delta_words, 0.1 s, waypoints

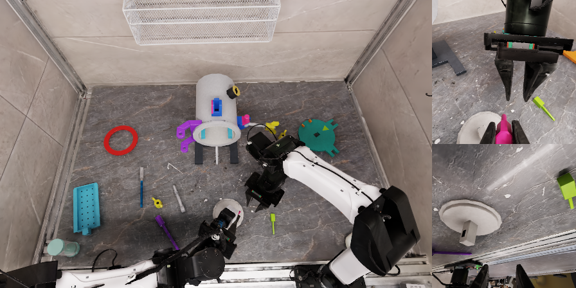R 114 741 171, -29 88 -38, 80 0 -60, 26. L 49 695 125, 57 38 73, 80 -7 -59, 13. Camera 838, 0 89 45, 100 0 0

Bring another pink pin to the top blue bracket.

R tipaway 0 open 1 L left 57 down 18 near 22 tipnear 1 tipleft 4 close 13
